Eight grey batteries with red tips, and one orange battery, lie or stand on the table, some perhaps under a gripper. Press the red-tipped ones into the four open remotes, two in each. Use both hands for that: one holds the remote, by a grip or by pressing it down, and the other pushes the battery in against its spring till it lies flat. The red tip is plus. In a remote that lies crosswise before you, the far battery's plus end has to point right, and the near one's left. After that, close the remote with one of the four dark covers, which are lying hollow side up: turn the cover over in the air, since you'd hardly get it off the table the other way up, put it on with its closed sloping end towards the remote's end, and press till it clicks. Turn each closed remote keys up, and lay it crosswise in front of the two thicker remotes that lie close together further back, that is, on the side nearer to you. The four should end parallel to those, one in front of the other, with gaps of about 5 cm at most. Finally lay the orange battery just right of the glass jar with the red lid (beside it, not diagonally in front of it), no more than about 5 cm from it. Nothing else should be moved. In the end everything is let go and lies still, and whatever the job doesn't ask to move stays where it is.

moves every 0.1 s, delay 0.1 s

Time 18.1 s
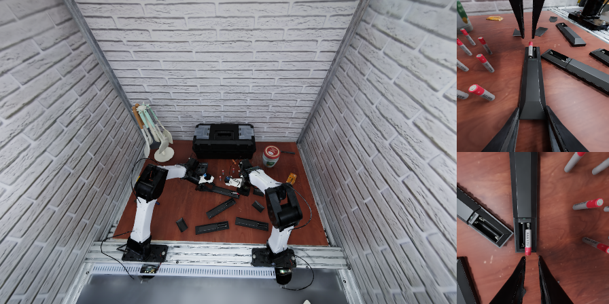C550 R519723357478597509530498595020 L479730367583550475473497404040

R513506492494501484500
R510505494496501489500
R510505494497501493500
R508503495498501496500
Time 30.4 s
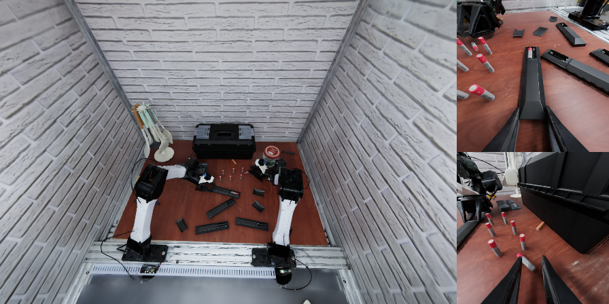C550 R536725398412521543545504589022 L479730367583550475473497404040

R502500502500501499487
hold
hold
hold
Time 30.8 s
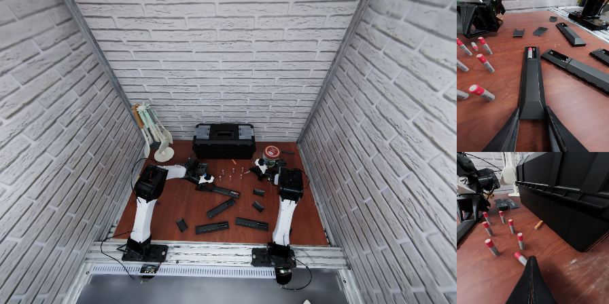C550 R537725398413523545546504588000 L479730367583550475473497404040

R500496500
R500494500
R500485501
R500477501
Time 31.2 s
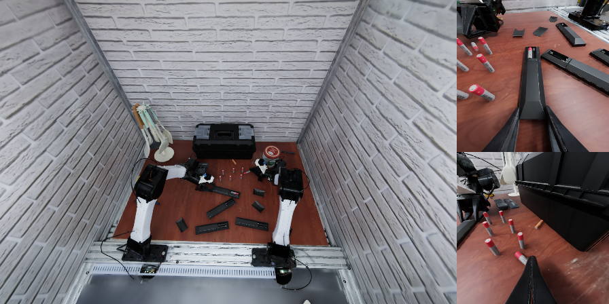C550 R536726398413523544546505588000 L479730367583550475473497404040

R497465497501499496500
R493453494502498492500
R486452487500497486500
R480461480498496481500
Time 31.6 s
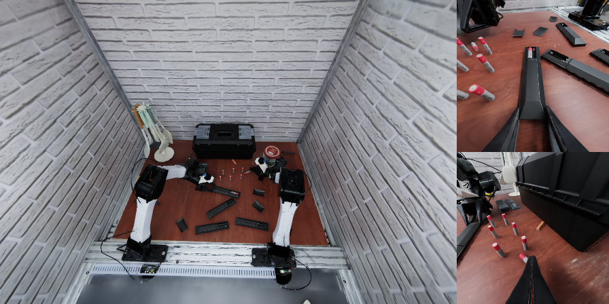C550 R536720397414527544547506588000 L479730367583550475473497404040

R474476472494496477500
R474487467490496475500
R477492466489496474500
R480492466490497474500
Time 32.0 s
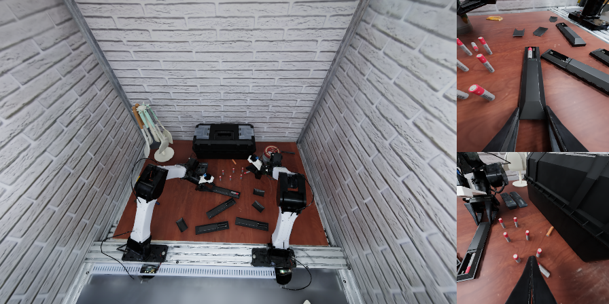C550 R528712390420547538544501590000 L479730367583550475473497404040

R481493467491497473500
R481493467491497473500
R482495468491497473500
R483497469492497473500
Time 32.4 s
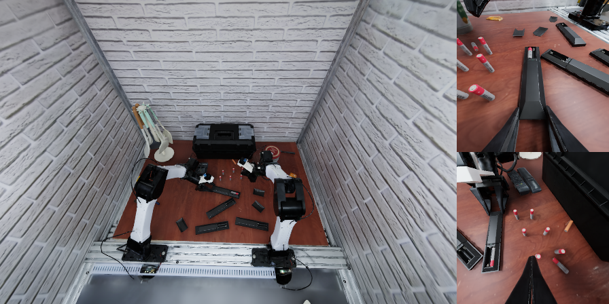C550 R520711380433569528539500592000 L479730367583550475473497404040

R484500469492498474500
R485501469492499474500
R486502470492499474500
R487502471493500474500
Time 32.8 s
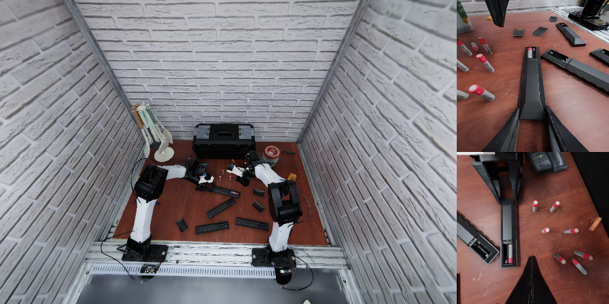C550 R512715370452586517533500594000 L479730367583550475473497404040

R494499481496501481500
R496502483496502483500
R497504484495502485500
R495506485495502485500
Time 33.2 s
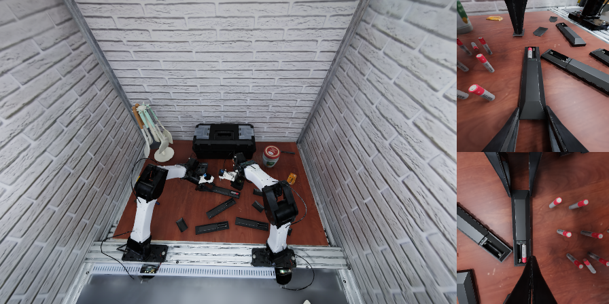C550 R508716364470595512530498595000 L479730367583550475473497404040

R494506487496501489500
R498508489496502491500
R501507493497502494500
R500507495498502495500
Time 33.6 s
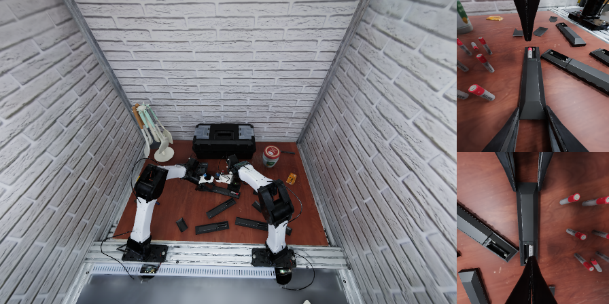C550 R506719360480598509530498595000 L479730367583550475473497404040

R497507495498501496500
R496507495498500496500
R497508496
R498507497
